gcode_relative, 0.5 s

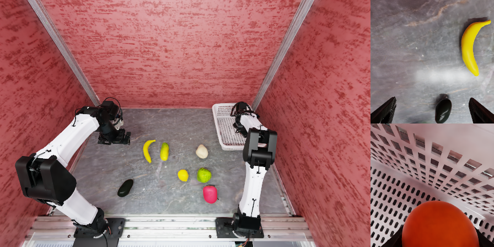R 504 -444 44, 22 -43 -88, -87 -50 2, 60. L 341 270 164, 11 0 -99, -1 -100 0, 90. Camera -51 -62 800, 63 0 -77, 0 -100 1

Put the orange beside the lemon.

T1 G91 G1 X-17.4 Y28.5 Z125.2 A0.1 B-0.4 C3.7 S56.0
T2 G91 G1 X0.0 Y0.0 Z0.0 A0.0 B0.0 C0.0 S90.8
